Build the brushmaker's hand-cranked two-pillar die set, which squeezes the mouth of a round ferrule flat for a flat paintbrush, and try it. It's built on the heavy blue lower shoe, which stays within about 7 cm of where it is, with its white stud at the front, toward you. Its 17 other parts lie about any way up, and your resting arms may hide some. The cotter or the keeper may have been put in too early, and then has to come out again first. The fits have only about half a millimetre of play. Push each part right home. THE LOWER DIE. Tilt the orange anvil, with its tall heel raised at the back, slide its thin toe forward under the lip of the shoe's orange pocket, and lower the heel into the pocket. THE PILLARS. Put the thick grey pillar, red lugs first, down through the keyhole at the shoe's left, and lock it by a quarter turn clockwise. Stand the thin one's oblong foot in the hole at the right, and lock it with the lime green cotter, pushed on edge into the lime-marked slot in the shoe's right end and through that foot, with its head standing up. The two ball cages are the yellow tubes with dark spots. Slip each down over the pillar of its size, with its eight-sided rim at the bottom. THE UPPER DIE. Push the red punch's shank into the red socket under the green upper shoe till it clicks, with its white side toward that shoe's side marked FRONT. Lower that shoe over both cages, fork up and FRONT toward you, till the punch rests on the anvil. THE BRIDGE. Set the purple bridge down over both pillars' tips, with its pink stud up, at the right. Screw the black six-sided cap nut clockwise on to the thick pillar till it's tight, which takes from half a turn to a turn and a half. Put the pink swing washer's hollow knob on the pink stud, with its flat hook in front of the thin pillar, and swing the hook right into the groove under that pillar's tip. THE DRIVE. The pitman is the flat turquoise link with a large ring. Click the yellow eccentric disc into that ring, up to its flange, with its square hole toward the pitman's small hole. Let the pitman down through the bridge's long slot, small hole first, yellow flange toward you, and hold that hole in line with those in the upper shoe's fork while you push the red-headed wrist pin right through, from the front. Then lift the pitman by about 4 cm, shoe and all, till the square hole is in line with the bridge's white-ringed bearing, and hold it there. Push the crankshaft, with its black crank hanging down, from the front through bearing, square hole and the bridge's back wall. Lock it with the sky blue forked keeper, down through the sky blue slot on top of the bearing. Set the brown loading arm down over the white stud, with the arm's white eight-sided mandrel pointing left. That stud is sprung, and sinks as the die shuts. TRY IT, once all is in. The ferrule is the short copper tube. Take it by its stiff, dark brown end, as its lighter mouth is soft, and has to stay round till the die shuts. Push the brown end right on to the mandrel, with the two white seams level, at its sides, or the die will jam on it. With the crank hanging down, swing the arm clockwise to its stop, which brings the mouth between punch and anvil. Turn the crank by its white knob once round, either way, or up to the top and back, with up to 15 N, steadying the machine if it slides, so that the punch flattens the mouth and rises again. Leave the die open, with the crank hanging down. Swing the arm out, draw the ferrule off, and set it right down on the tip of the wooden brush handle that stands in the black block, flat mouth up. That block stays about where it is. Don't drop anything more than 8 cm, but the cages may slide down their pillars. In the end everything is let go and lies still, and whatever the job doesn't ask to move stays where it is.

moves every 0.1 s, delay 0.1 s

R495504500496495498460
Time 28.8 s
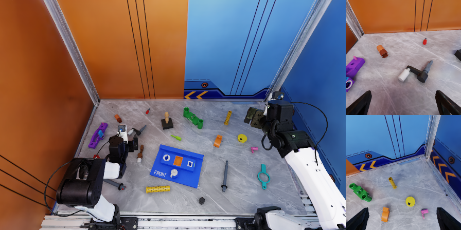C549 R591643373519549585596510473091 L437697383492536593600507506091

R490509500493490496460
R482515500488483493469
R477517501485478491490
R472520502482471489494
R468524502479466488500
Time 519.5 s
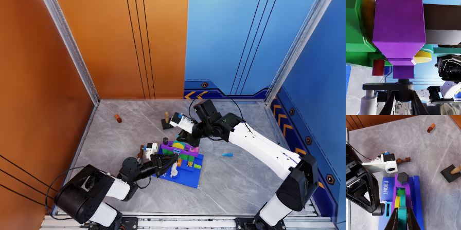C549 R505663355432571519528502596009 L501678341592497538496400504023

L500505505501496505490
L498507505501496506490
L497503506501496506490
L496499507502497506490
L497499506502497505490
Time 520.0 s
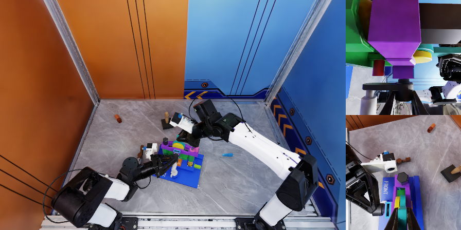C549 R504663355432571519528502596009 L501679340592499539498400503023

L498499506501497503490
L498499507501497502490
L498499507501497502490
L498499507501497502490
L498499507501497502490
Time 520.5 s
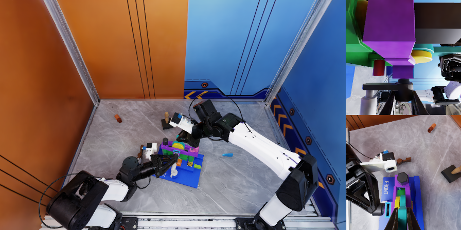C549 R504663355432571519528502596009 L501679340592501539501400502023

L498499507
L498499506
L498499505
L498499505
L498499505
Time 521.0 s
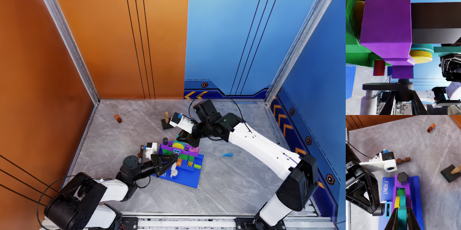C549 R504663355432571519528501596009 L501679340592502539502400502023

L498499505
L498499504
L498499504
L498499504
L499499504
L499499504
L499499503
L499499503
L499499503
L499499503
L500500504501499500490
L501501504502500501490
L501501506
L500500507501499500490
L499500509
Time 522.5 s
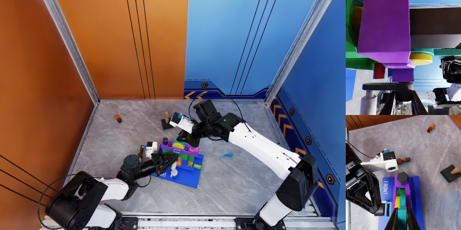C549 R504663355432571519528501596009 L502679342592503539503400501023

L498499509501497500490
L498498511501497499490
L498499511501496500490
L498498511501496500490
L498499511501496500490
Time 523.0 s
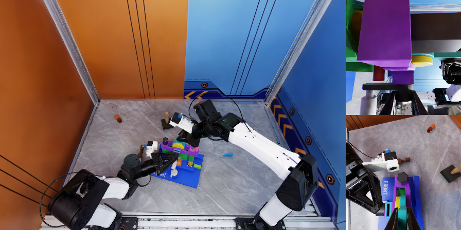C549 R504663355432571519528501596009 L502679342592502539502400501023

L498499511501496500490
L498499511501496500490
L498499511501496500490
L498499511501496500490
L498499510501496500490
R500500500500500500524 L499500506501498500514
R500500500500500500524 L500501501500500501513
R501501499500500499519 L500501501500500501511
R505507499499501497500 L502507498498502502500
R512506497498502495500 L496508494497502502500
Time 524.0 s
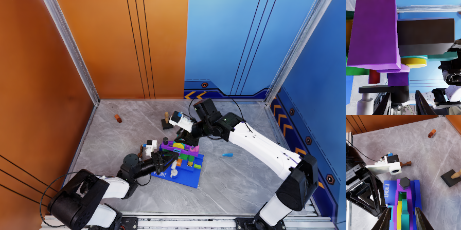C549 R503661355429568518526501596032 L502677343592501540501400499035

R517503495497501495500 L490510490496503503500
R523496491497501494500 L483510489495503503500
R528490489497501495500 L480510487494503504500
R534486489498500493500 L487508487493506505500
R539486488498499491500 L500515480489513508500
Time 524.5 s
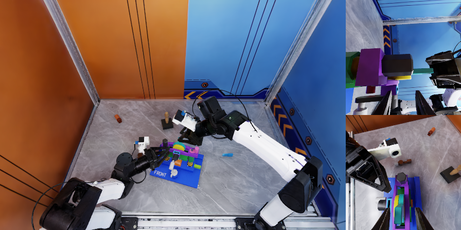C549 R507658354430569518527502596032 L493672348586497550501400492035

R552497495499500483500 L504520480488516512500
R564509500500501476500 L503519480489518515500
R570532509499501467500 L497517477495520521500
R572551515499500460500 L492518474500521525500
R568567517496498455500 L487522470506522529500
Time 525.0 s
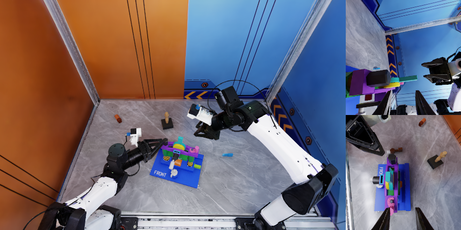C549 R523651356438575523529495596032 L487664352584502555512402485035

R566579517494496452500 L485527466510524531500
R566579513491493451500 L486533463512526531500
R568575509490491451500 L488533461514528528500
R568571503488490454500 L492532459515530524500
R566567499486489456500 L494527458517531520500
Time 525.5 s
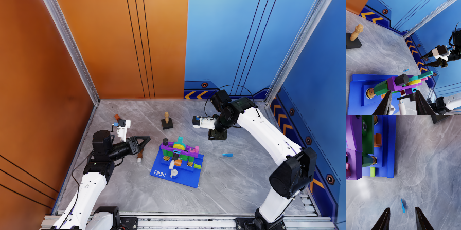C549 R544675366482596519519484597032 L471662355578524558555428457035

R560559494486489461500 L497523458518531516500
R554553492485489466500 L499519459519531513500
R545546489486491472500 L502514460520530509500
R538541489487493477500 L503510463521530505500
R529534487489495482500 L505505465521527501500
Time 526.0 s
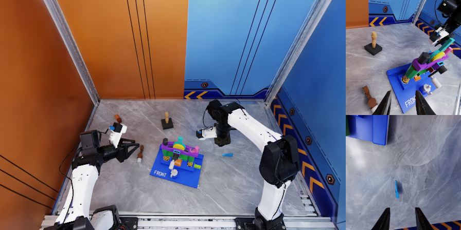C549 R558693368513599509504490599032 L459668352575537555566472430035

R524529486490496486500 L506500468521525498500
R520522485491497488500 L510495471518522494500
R518517485491498490500 L512491475515519490500
R518514485491499490500 L515490478509515486500
R517513485491499490500 L516489480504512482500
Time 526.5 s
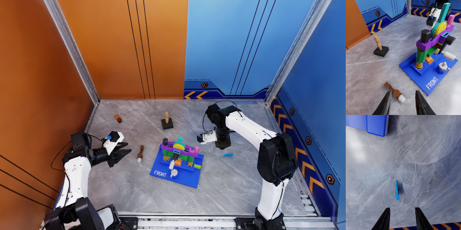C549 R561698368518598508501492600032 L451672350575540553555507417035

R518513485491499490500 L520488482500510480500
R518513485491499490500 L522487482497509478500
R518513485491499490500 L525486482495508477500
R516512485491499491500 L525486482494507476500
R512507488493499494500 L524486483493507476500
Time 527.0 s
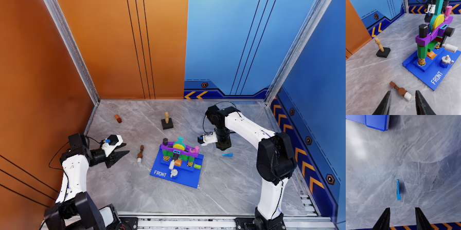C549 R563700367522598504501495600032 L449672349575539553551517416035

R507501492496499496500 L524486483493507476500
R503499496 L522486484493506477500
R500499498 L519486486495505479500
L516487488497504482500
L513488492498503485500
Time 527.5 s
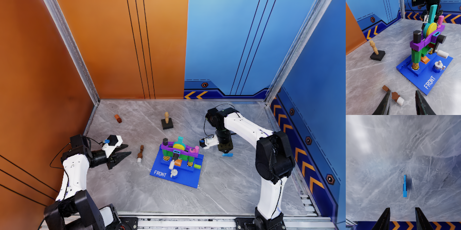C549 R566701364527596500500500600032 L452672347580534549550508414035

L509488495500502489500
L505489498501501492500
L503491499502501494500
L501494500502500497500
L500497501
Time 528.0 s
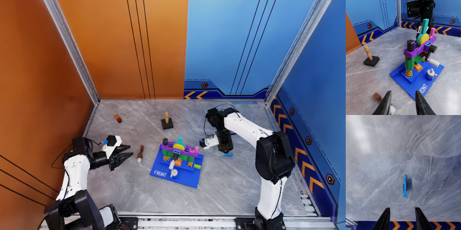C549 R566701364527596500500500600032 L455669345584526547548501412035

hold
hold
hold
hold
hold
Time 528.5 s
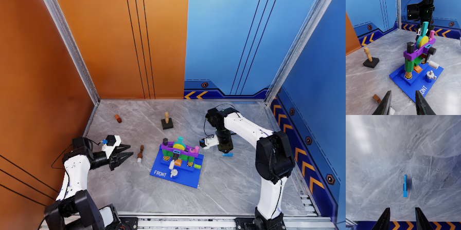C549 R566701364527596500500500600032 L455669345585525547548500412035

hold
hold
hold
hold
R501505505502500501500
R501511509503500501500
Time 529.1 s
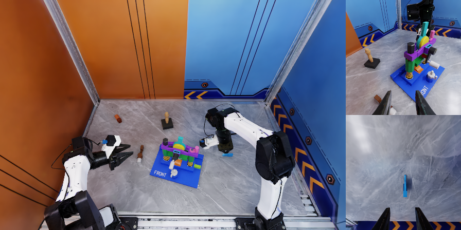C549 R566701364527596500500500600032 L455669345585525547548502413035

R504521509
R508531507
R510533504
R509531503
R506525503501498500500
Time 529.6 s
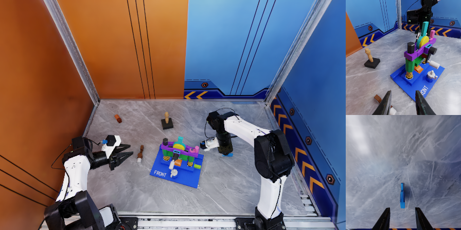C549 R567710365526596500501499600032 L455669345585525547548502413035

R505521503
R505519501500499500500
R507518499499500499500
R506513499
R504508499
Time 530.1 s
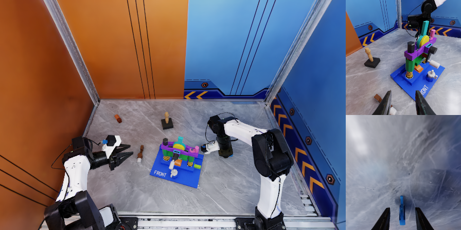C549 R569716365526597501500499600032 L455669345584525547549502413035

R503505499
R503504499
R503504498
R503503498
R503503498
